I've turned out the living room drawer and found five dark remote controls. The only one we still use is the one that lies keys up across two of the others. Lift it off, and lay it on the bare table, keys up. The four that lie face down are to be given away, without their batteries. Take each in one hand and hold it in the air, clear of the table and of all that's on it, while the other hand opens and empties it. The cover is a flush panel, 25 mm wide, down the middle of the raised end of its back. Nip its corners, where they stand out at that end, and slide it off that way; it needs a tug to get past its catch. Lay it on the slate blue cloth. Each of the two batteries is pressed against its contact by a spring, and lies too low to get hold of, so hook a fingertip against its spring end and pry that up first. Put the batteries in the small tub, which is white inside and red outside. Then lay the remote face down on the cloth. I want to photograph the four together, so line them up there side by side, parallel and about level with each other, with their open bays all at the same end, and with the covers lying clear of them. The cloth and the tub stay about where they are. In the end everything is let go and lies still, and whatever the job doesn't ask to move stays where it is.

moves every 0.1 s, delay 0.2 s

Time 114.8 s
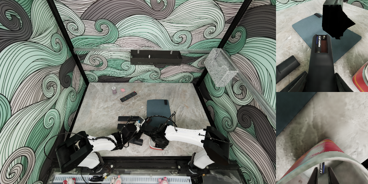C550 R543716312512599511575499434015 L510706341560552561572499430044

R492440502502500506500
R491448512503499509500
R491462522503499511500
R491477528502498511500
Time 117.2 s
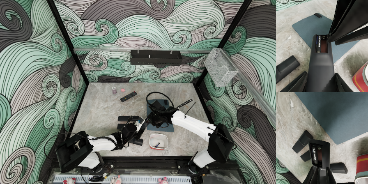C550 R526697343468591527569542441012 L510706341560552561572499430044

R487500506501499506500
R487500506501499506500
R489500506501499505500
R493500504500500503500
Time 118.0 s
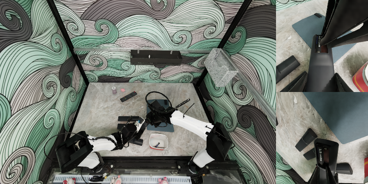C550 R523698344463589527568546442012 L510706341560552561572499430044

R500498501
R500498501
R500498501
R500498501
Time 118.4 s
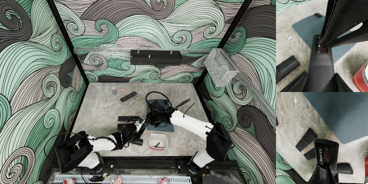C550 R523698344463589527567546442012 L510706341560552561572499430044

R500498501
R500498501
R500498501
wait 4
R500502502
R498503504
R497507505
R496510505
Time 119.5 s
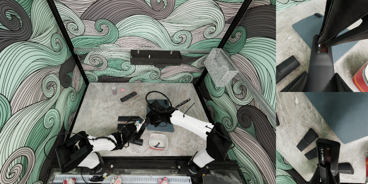C550 R522697345463589527567546442012 L510706341560552561572499430044

R497509504
R496508505
R495508505
R495510505
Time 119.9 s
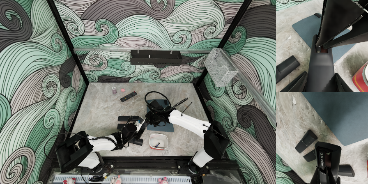C550 R522700346464589526567545441012 L510706341560552561572499430044

R496509504
R498508502
R499508501
R499508500
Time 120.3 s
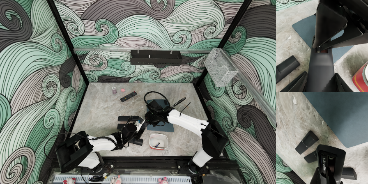C550 R521701347463589527567545441012 L510706341560552561572499430044

R500508500
R500508500
R500508500
R500508500
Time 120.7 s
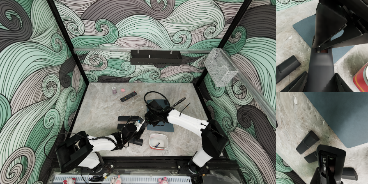C550 R520701347463589527567546441012 L510706342559552561572500431044

R500508500
R500507499
R501506500 L502499500
R501504500 L502498500
R501503500 L502497501
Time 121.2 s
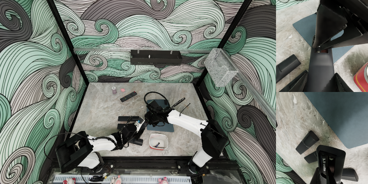C550 R520702347462589527567546442012 L510707341559553561572500431044

L503497501
L503496501
L503497500
R501500500500499499495 L503497501
R501500500500499499495 L502497501
R501500500500500500495 L503497501
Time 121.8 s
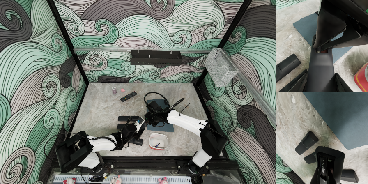C550 R520703347463589527567546442009 L509707342558553561573500431044

R501500500500500500495 L503497500
R501500500500500500495 L503497501
R500500500500500500495 L502497500
R500500499500500500506 L502497500
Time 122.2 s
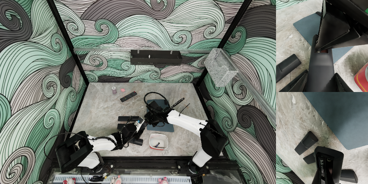C550 R520703347463589527567546442008 L509707342558553561573500431044

L502497500
L502497501
L502497501
L502497500
L502497500
L502497500
L502497501
L502497500
L502497500
L502497500
L502497500
L502497500
R502496500498500501500 L502497501
R503493499497500503500 L502497501
R504489499496500503500 L502497501
R506485499496500504500 L502498501
